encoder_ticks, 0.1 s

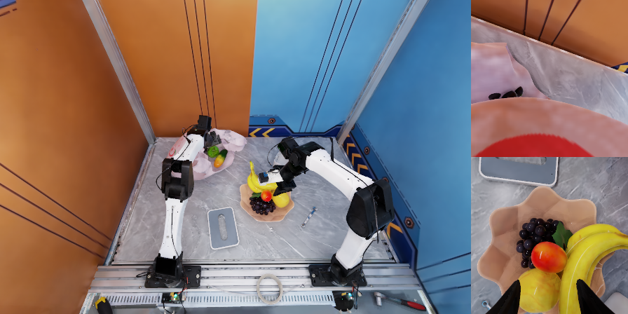R joints 26 103 88 -66 -22 -78, 303 -85 157, -1 41 -91, 96 25 10, 59. L joints -9 141 126 -37 1 -27, 619 204 107, 61 -10 -78, 21 -94 28, 80. Camera -142 78 876, 65 -1 -76, -1 -100 0
2340,3220,3052,1296,1802,1165,59,1943,3652,3480,1632,2058,1736,80

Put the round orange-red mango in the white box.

2361,3169,2993,1383,1852,1375,58,1935,3601,3476,1598,2051,1723,80
